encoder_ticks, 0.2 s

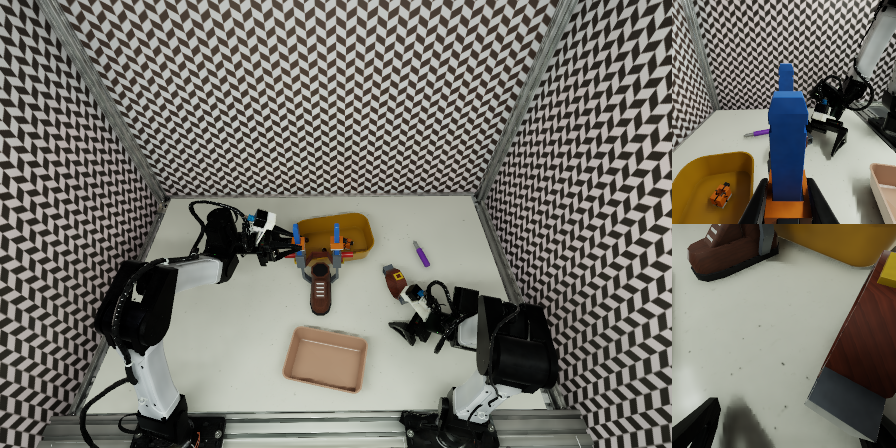R joints -14 94 19 20 -53 -48, 283 -234 20, 51 69 -51, 80 -60 -2, 93. L joints -13 111 61 48 77 4, 380 44 215, -1 -100 0, -100 1 -2, 25. Camera -114 -56 892, 63 0 -77, -1 -100 -1
1887,3114,2265,2273,1448,1499,93,1895,3308,2741,2590,2923,2097,25

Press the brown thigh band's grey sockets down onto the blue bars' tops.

1880,3097,2273,2248,1460,1504,93,1895,3308,2741,2590,2923,2097,0
